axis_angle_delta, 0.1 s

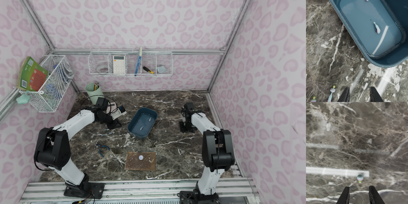R 376 -251 48, 18 2 -98, 18 -98 1, 28. L 360 182 99, 25 -45 -86, -79 -60 9, 29. Camera -91 -70 877, 64 5 -76, 7 -100 0

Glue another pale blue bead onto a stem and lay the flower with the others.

right position: -0.5 -0.4 -0.6; rotation: 0.19 0.95 -0.27 1.7; gripper: 2.9
left position: 4.2 -5.3 0.6; rotation: 0.15 0.19 0.97 14.9; gripper: 2.9
